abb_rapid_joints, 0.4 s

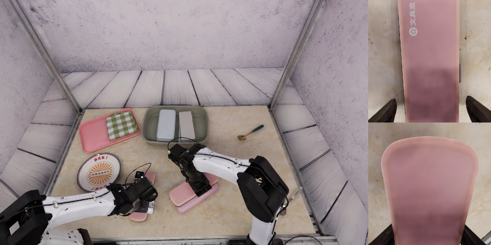R joints 46 103 71 -62 7 105, 233 -101 74, 7 -12 -99, -86 -51 1, 74. L joints -54 79 34 -32 -16 -46, 180 137 33, 35 -2 -94, -11 -99 -2, 88. Camera -120 -50 890, 65 0 -76, -2 -100 -1
T_ROB_R: MoveAbsJ [46.1,102.7,70.9,-61.6,7.0,104.8], vmax, fine, tool0;
T_ROB_R: g_MoveTo 74.2;
T_ROB_L: MoveAbsJ [-53.7,79.3,33.9,-32.1,-15.8,-46.3], vmax, fine, tool0;
T_ROB_L: g_MoveTo 88.4;

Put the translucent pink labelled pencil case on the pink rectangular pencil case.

T_ROB_R: MoveAbsJ [45.2,104.9,64.7,-53.2,6.9,103.8], vmax, fine, tool0;
T_ROB_R: g_MoveTo 89.1;
T_ROB_L: MoveAbsJ [-53.4,81.6,29.3,-24.1,-15.8,-45.9], vmax, fine, tool0;
T_ROB_L: g_MoveTo 33.3;
